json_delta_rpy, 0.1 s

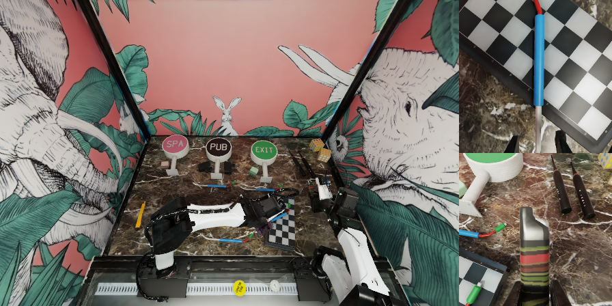R 269 -323 131, 79 14 -59, 16 -99 -1, 23. L 161 -98 89, 21 -40 -89, -89 -45 -1, 29. Camera -118 60 892, 64 -1 -77, 0 -100 1

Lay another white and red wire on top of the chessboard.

{"right": {"grip": 0.19}, "left": {"position": {"x": 0.1, "y": 0.2, "z": 0.5}, "rotation": {"roll": 0.2, "pitch": -0.1, "yaw": 0.1}, "grip": 0.31}}
